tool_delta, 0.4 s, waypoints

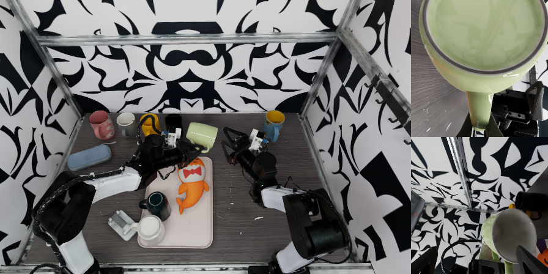R 72 659 521, -62 -13 78, -1 99 16, 93. L -18 703 501, 88 19 43, 23 -97 -5, 12. Camera 897, 0 78 62, 100 0 0

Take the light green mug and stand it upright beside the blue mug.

R487499501505499506501 L507536502484510501488
